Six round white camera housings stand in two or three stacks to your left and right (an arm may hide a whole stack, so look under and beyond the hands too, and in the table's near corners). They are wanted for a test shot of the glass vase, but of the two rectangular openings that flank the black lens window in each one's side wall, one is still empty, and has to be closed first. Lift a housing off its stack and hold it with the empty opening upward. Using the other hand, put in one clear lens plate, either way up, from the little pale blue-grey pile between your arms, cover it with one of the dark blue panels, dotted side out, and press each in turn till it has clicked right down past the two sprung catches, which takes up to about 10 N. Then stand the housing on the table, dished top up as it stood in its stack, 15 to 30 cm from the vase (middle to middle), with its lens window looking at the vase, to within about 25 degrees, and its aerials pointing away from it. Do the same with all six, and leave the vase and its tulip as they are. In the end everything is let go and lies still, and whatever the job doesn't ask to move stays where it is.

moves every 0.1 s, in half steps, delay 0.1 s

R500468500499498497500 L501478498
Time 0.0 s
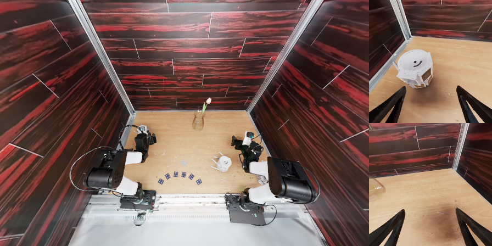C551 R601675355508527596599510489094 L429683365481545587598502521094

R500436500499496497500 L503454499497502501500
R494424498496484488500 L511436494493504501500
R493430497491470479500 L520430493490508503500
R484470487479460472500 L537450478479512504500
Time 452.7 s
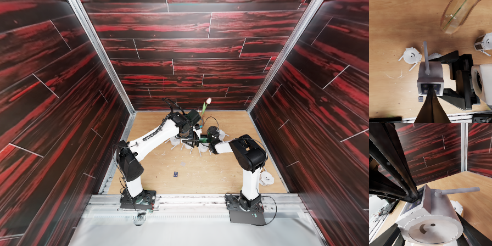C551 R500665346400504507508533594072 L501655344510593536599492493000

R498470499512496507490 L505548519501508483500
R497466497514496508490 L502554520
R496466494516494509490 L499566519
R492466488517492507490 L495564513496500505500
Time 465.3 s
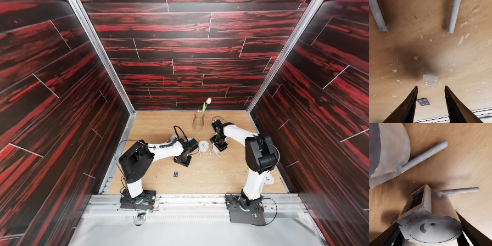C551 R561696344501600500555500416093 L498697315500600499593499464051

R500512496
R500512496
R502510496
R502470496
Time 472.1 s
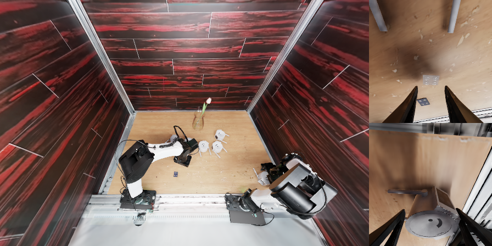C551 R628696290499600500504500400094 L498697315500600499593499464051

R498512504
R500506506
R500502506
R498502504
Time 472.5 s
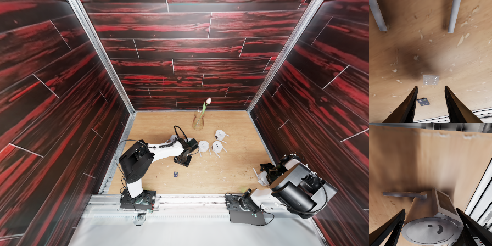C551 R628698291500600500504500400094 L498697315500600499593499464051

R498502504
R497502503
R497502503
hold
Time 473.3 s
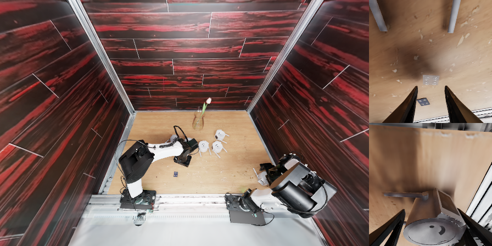C551 R628698291500600500504500400094 L498697315500600499593499464051

R500500500500500500460
R500500500500500500460
R500500500501500498460
R500500500501500498460
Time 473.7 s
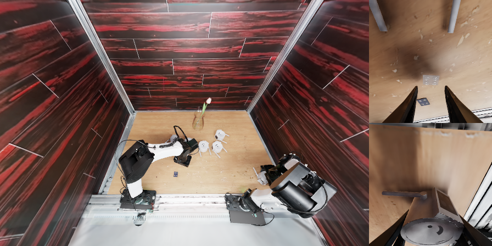C551 R628698291499600500504500400072 L498697315500600499593499464051

R500500500501500498460
hold
hold
hold
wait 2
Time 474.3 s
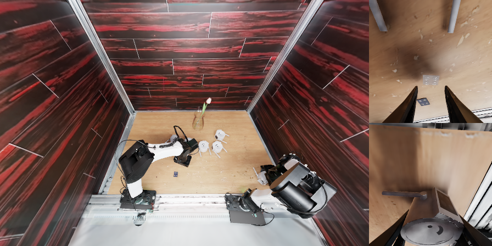C551 R628698291500600500504500400072 L498697315500600499593499464051

hold
R500490500
R500482500
R500482500
R500482500
R502482501500532500490
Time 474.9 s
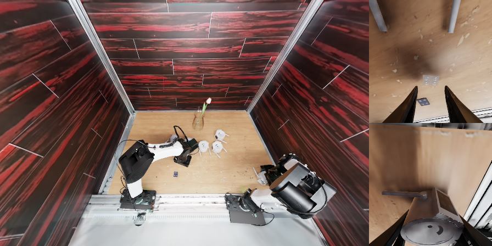C551 R628698291500600500504500400072 L498697315500600499593499464051

R504484502500564500490
R505484504501590498490
R507486505501602498490
R508496506501578498490
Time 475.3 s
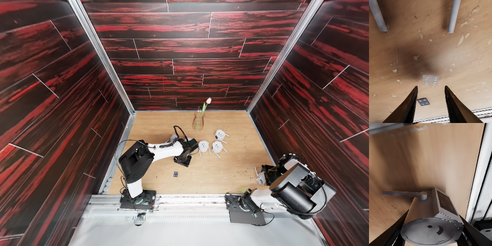C551 R627697290499600499470499405072 L498697315500600499593499464051

R508504506501548498490
R508504506501524498490
R508504506501512498490
R506504502500506500490
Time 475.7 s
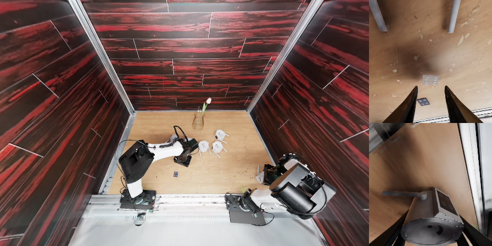C551 R627697291500600500452500412072 L498697315500600499593499464051

R502504501
R501504498499502502523
R501504498499502502523
R501504498499502502521
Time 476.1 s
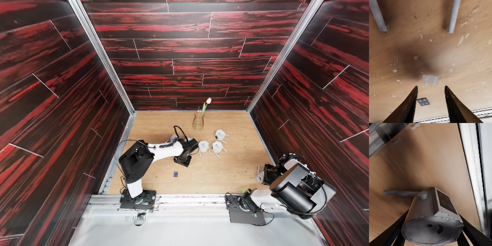C551 R628698291500600501451501413093 L498697315500600499593499464051

hold
hold
hold
R502474501
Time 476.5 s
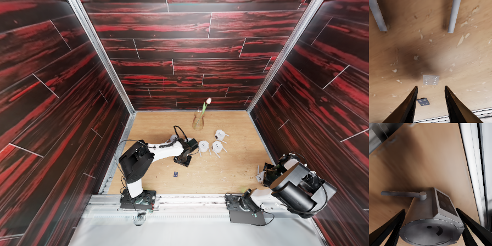C551 R627698291499600500451500413094 L498697315500600499593499464051

R502448501
R502416501
R502394501
R495418496
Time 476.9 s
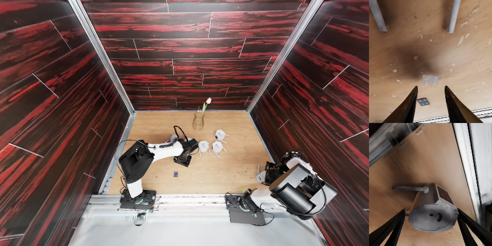C551 R629689293501600502451502413094 L498697315500600499593499464051

R487454488
R485484485493454506500
R489490489495410502500
R496490494498372499500
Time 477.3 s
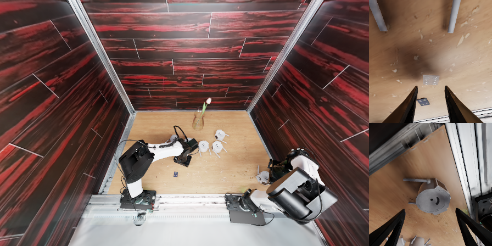C551 R628685292499600500464500407094 L498697315500600499593499464051

R500490496500354500500
R500490496500344500500
R499490497501338498500
R501490498501336498500
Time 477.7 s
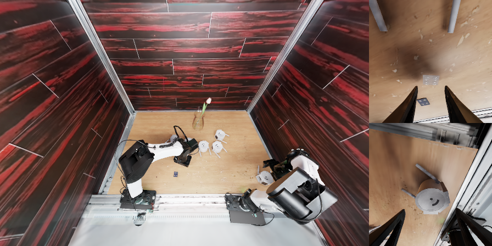C551 R628685292499600500533501405094 L498697315500600499593499464051

R501490498501336498500
R501490498501334498500
R501490498501334498500
R501490498501334498500
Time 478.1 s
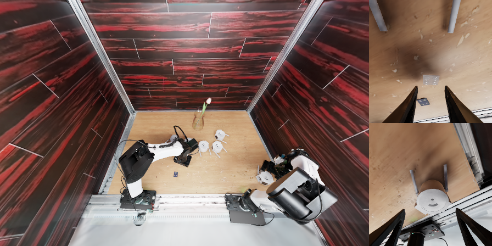C551 R628685292499600500589501455094 L498697315500600499593499464051

R501490498501334498500
R501490498501334498500
R501490498501334498500
R503490499501332498500
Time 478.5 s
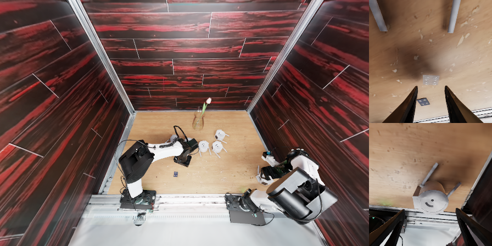C551 R628685292499600499595501531094 L498697315500600499593499464051

R501490498501332498500
R501490498501378498500
R501490498501424498500
R503490499501460498500
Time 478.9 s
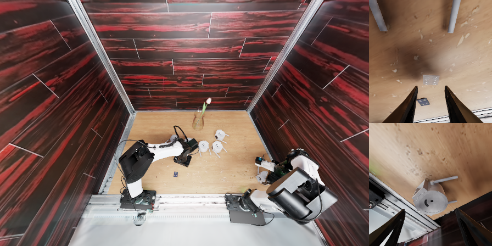C551 R628685292499600499558501581094 L498697315500600499593499464051

R501490498501478498500
R501490498501486498500
R501490498501492498500
R501490498
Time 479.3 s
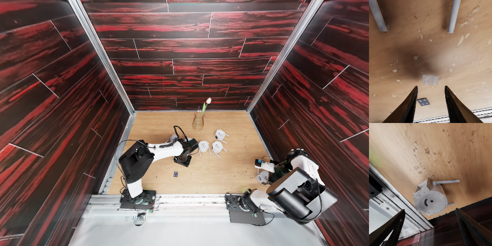C551 R628685292499600499551501586094 L498697315500600499593499464051

R501492498
R501492498
R501496498
hold
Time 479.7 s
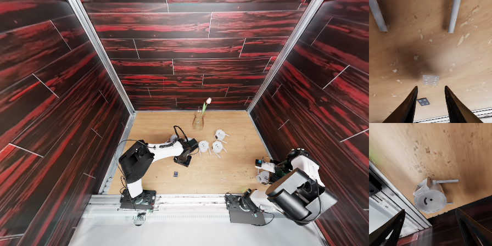C551 R628683292500600500550500587094 L498697315500600499593499464051

hold
hold
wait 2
R509512499 L500504500500504500500
R515524500 L499510502500508500500
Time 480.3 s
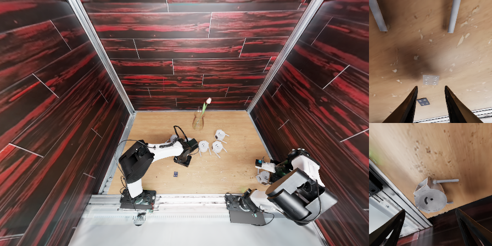C551 R628683292500600500550501587094 L498697315500600499593499464051

R515534500 L499514502500512500500
R510542502 L498518504500512500500
R504548502 L501518503500510500500
R500552500 L503520503500506500500
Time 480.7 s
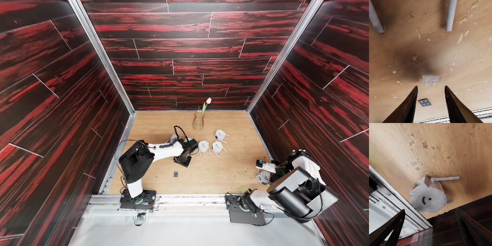C551 R630687292500600500551500586094 L498698314500600499591499459051

R500542500 L501518503
R497540501 L499520502
R497536501 L499520502
R494538498 L500520500
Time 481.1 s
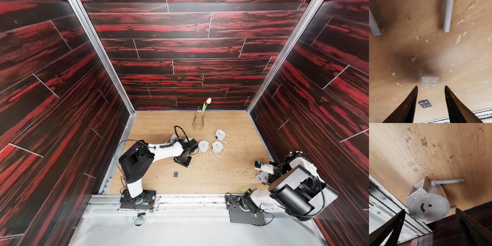C551 R630691292501600500551500586094 L498698315501600499591499458051

R494532498 L500520500
R494532498 L500520500
R494532498 L497522501
R493536497 L497522501
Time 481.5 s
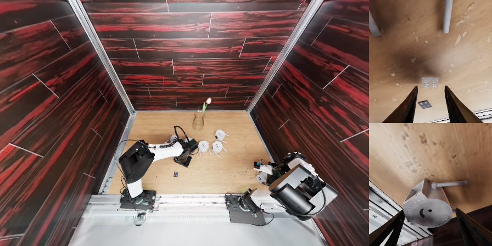C551 R630693292501600500551499586094 L498698315501600500591499458051

R493534497 L498520499
R493528497 L498516499
R494522498 L498514499
R493520497 L498512499
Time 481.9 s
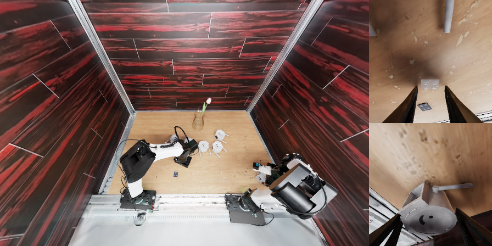C551 R630695291501600500551499586094 L498700315501600499591499458051

R493518497 L498508499
R491518496
R491518496
R493516497
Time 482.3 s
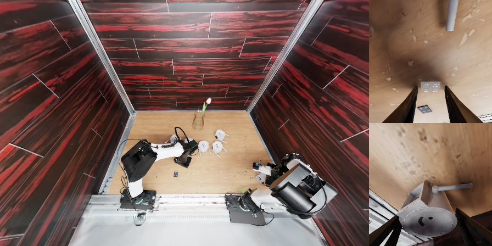C551 R630696291500600500551500586094 L498701315500600499591499458051

R496510500
R499504502
hold
hold
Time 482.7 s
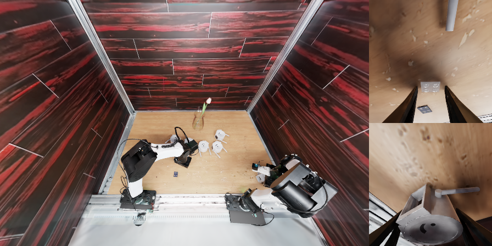C551 R630698291500600500551500586094 L498701315500600499591499458051

hold
hold
R498500499500500500460 L500500500500500500473
R498500499500500500460 L500500500500500500473
R498500499500500500460 L500500500499500502486
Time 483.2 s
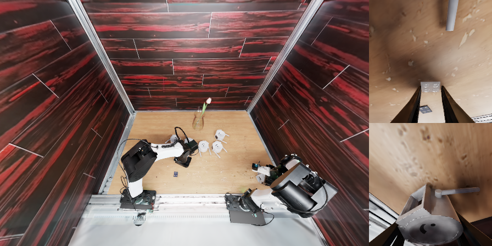C551 R629698291500600500551500586072 L498701315500600499591499458032

R498500499500502500460 L499500502500500500493
R498500499500502500460 L500498500500500500493
R500500500500502500460 L500498500500500500493
hold
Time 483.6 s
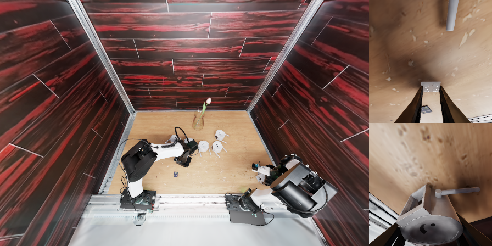C551 R629698291500600500551500586072 L498701315500600499591499458032

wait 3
R497470503504502500490
R496440505507504499490
R496440505507504499490
R489428526517506496490
R478426543525510497490
R476432544527510498490
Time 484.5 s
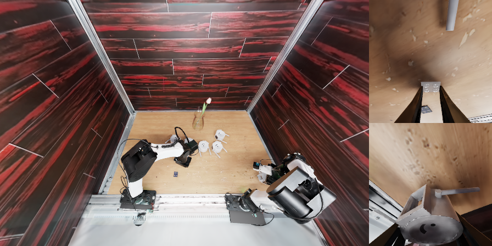C551 R627690292502600504553496585072 L498701315500600499591499458032

R468432556532510500490
R461436564534512501490
R462442562533512503490
R457444569537512504490
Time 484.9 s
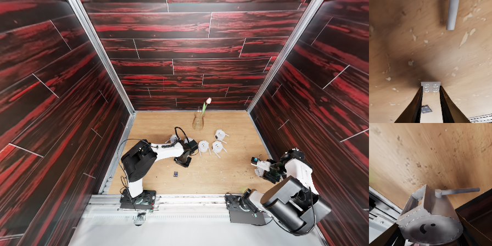C551 R621683299503598517555484582072 L498701314500600499591499458032

R453446572538514507490
R455450568536512506490
R450452570539512510490
R447456571540512512490
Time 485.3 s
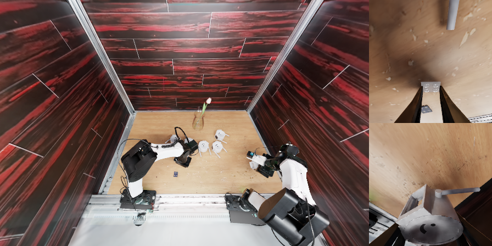C551 R614677307502595530559475576072 L498701314500600499591499458032

R450460568538510513490
R447460571538510518490
R446456575542510519490
R448458569540508518490
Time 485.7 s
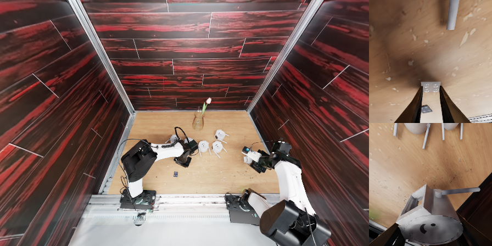C551 R604675314496591542564470571072 L498701314500600499591499458032

R443454572541506521490
R439450575542504524490
R445452571539502520490
R441450571540502525490
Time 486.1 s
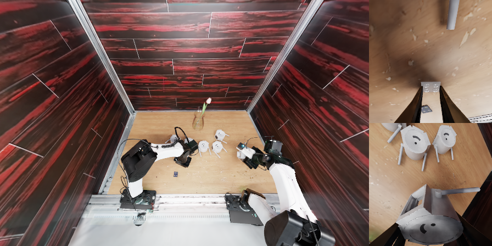C551 R594673321488584552567469567072 L498701314500600499591499458032

R436446573541500527490
R442446567540500525490
R438442567538498529490
R433438570541496532490
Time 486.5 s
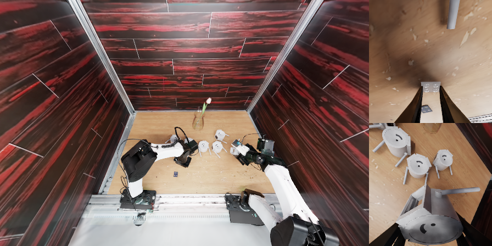C551 R585671326479578559571471564072 L498701314500600499591499458032

R439440564538494529490
R433440563537492532490
R425438567536490534490
R435442560533490531490
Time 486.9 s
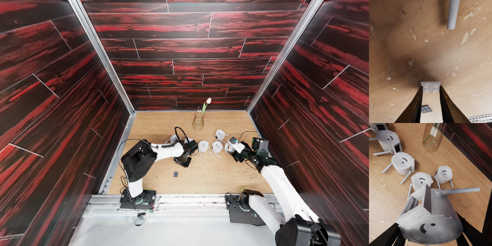C551 R575669332467568565573475564072 L498701314500600499591499458032

R429442557532488533490
R424436560532486537490
R435438553530488532490
R425436551529484534490
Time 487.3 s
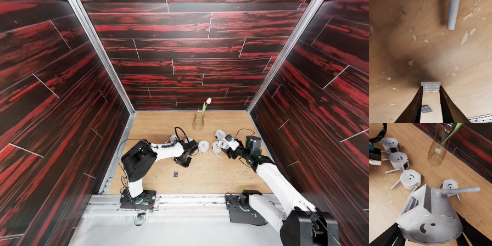C551 R565669337454560565573483567072 L498701314500600499591499458032

R419432551530482538490
R430434545528484531490
R425434541527482535490 L501470503503498499490
R421430541528480537490 L502440505504494500490
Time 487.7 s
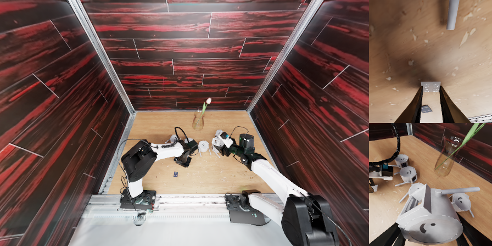C551 R556667340443552564571491570072 L498701314500600499591500458032

R431434537526480532490 L500440504507494499490
R433436533524480531490 L500426506510490497490
R433432531526480532490 L493422506511486500490
R429432531526478532490 L493418508510484502490
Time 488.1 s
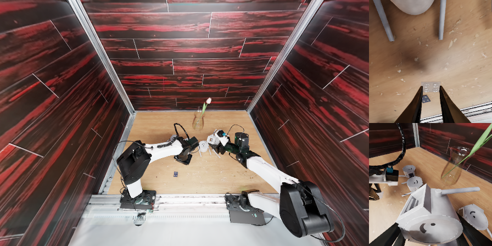C551 R546667343432543560566500575072 L499690317502600503592499461032

R424432527523476533490 L495412513513482501490
R424426527522474535490 L493410512513482501490
R424420527523476533490 L491414511513482501490
R423416529525474534490 L490414513513482501490
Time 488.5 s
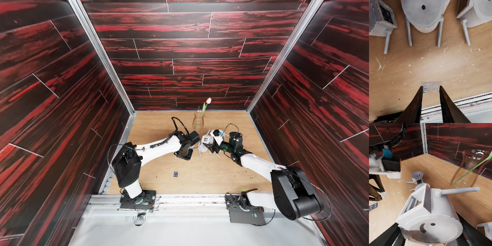C551 R536669344422536551558510581072 L500676321504599510595499468032

R421412528525474534490 L489414515513482501490
R424416527525474534490 L491416516513482501490
R424420523523472533490 L491416518514480502490
R425422519521470532490 L490414520514480503490
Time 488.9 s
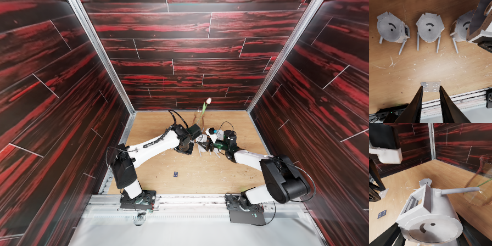C551 R526667346414527542548518586072 L501663324506598518597499476032

R426422517520470530490 L489420521514480503490
R426426513520470530490 L491426527511480505490
R427430509518470529490 L491440527508482506490
R432436507516472528490 L490452529507482509490
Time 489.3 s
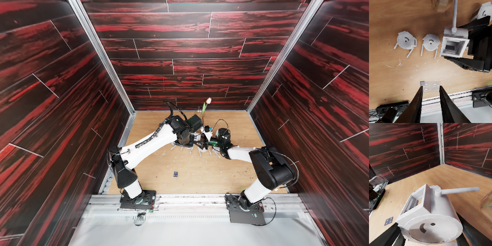C551 R515665347407519530534525591072 L503646329508596527599496483032

R452438506519478523490 L486476518503486510490
R453440504519478523490 L486490524503486508490
R453442504519478523490 L486500529503486508490
R449448503518478520490 L493500538506488507490
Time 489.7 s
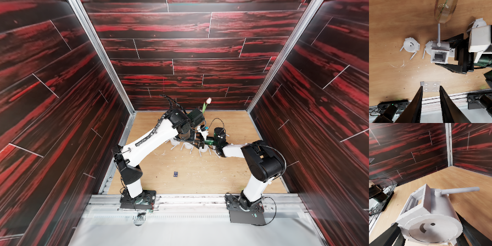C551 R509665347403513521524530592072 L502641332506595530599498489032

R454452501516480519490 L496500537507488505490
R469450502519484516490 L496504524505492504490
R474452505519486516490 L497512518503494503490
R476456505520488515490 L498518516500494504490
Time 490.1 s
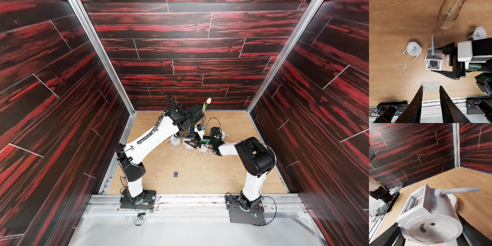C551 R504665346401509514516533593072 L502640336504595532600498492032

R474460505518486514490 L499524519500494504490
R474464505518486514490 L499528519500496504490
R474464505517486516490 L499532519500496504490
R477464504518488514490 L499532517
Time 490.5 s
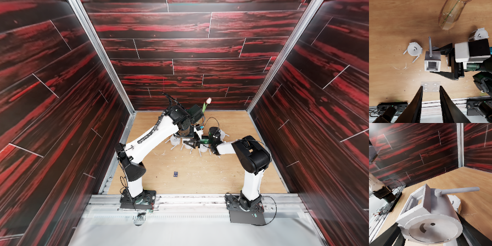C551 R502666346401507509511535593072 L501641337503595532600499493032

R481460503518490514490 L502524516
R486456503521494513490 L503518514
R489454506521496511490 L502516512
R491458507521496511490 L502516512
